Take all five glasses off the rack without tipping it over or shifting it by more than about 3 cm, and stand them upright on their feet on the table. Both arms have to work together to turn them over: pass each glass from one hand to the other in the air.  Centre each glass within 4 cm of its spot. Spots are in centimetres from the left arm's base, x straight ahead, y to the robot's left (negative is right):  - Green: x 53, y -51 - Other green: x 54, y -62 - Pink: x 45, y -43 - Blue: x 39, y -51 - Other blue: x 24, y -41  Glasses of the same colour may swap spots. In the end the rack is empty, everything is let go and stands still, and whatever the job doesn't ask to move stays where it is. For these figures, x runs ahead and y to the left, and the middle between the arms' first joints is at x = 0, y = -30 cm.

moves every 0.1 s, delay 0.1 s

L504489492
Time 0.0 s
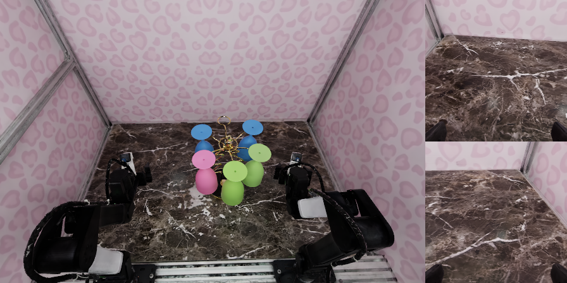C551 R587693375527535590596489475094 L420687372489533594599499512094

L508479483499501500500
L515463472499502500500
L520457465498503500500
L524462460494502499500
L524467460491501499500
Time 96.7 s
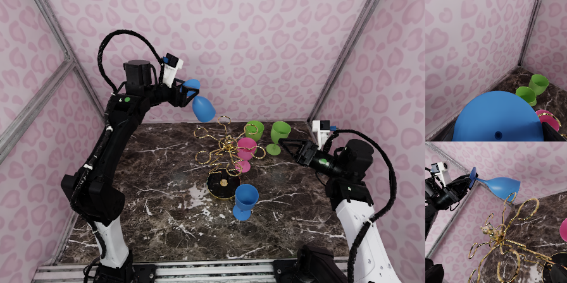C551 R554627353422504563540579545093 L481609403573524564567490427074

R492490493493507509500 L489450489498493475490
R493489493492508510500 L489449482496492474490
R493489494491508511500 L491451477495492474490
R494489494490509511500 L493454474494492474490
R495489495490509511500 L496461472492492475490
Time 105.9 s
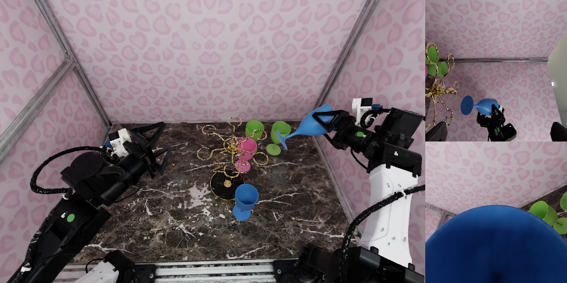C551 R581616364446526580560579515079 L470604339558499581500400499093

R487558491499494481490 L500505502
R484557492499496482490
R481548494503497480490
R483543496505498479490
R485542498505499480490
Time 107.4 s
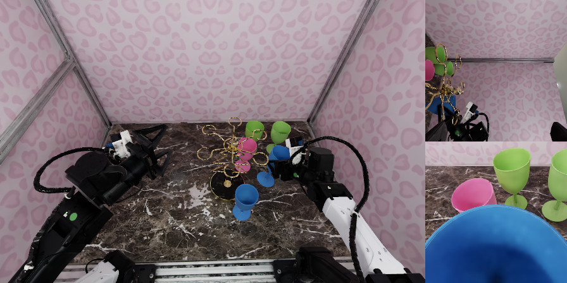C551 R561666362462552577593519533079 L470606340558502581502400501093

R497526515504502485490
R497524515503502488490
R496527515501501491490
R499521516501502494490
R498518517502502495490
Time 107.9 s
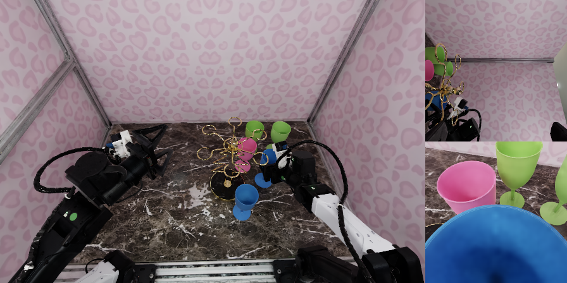C551 R557675367469554579594504534079 L470606340558502581502400501093

R497515511501501496490
R498512508
R499512506
R499515505
R499516504
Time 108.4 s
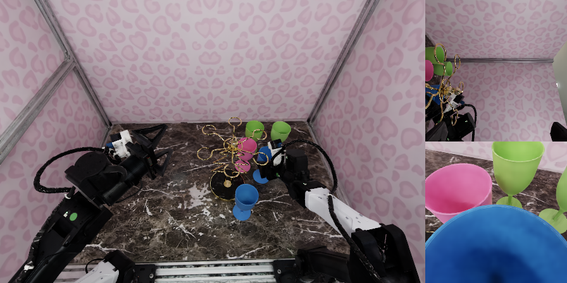C551 R556678373471552580594501533079 L470606340558501581501400501093

R500513501
R500514499
R500515498
R500518498497500499490
R500518497497500499490
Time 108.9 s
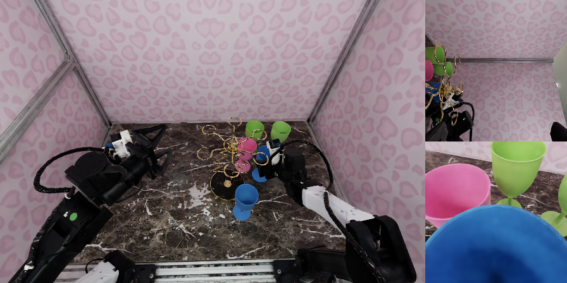C551 R555680375472551581594501533079 L470606340558501581501400501093

R500514496497500499490
R501511496497500499490
R501510496497500499490
R501510495497500499490
R501511495497500499490
R501510495497500499490
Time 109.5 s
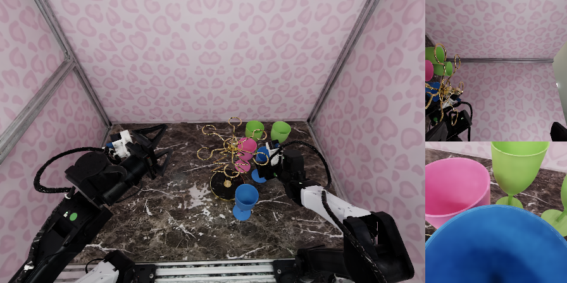C551 R555682375472552581594501533079 L470606340558501581501400501093

R501508496
R500504498
R500502499
R500502499
R500502499
R500502499
R500502499
R500502499
R500502499
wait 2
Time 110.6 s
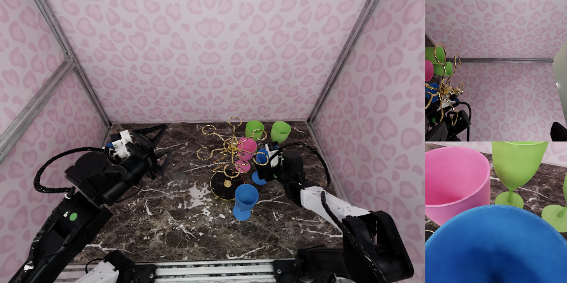C551 R556684374472553580594501533079 L470606340558501581501400501093

hold
hold
hold
R500499500500500500516
R500499500500500500517
R500500500500500500513
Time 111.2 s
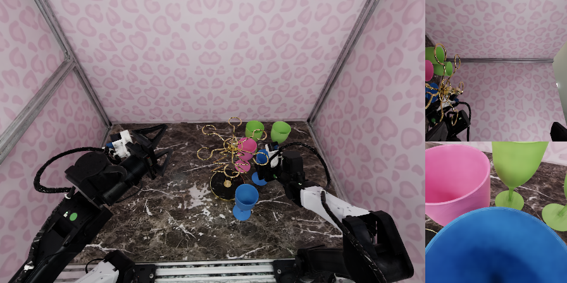C551 R556684374472554579594501533081 L470606340558501581501400501093

hold
hold
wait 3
R504492489
R507485477
R513473461
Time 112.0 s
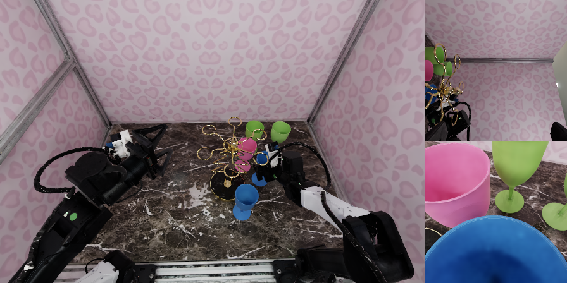C551 R556684373472554579594501533093 L470606340558501581501400501093

R515465450
R516471450
R513484452495499500500
R507502467492498500500
R502509480492498500500
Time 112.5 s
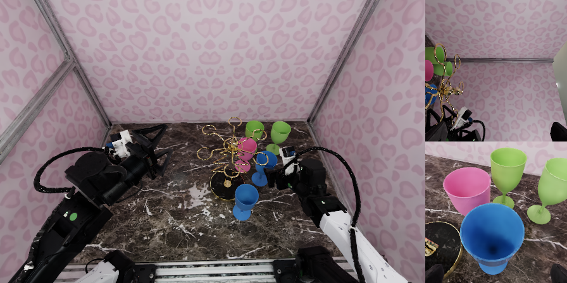C551 R561669359473548584595498531093 L470606340558501581501400501093

R499509491494498501500
R499504495497499501500
R499500497
R499499498
R499498499
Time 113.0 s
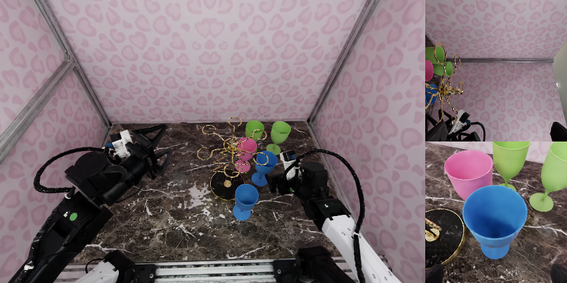C551 R562671354473554580595500532093 L470606340558501581501400501093

R499498500
R500497500
R500497500
R500497500
R500498500
